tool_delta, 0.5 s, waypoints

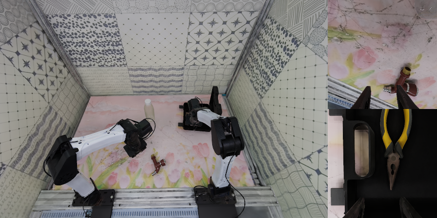R 180 827 559, 4 92 40, 99 1 -12, 49. L -153 771 325, 1 100 0, 78 -1 63, 36. Camera 879, -1 77 63, 100 1 0

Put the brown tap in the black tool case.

R444450433521521489500 L574426482500500464501
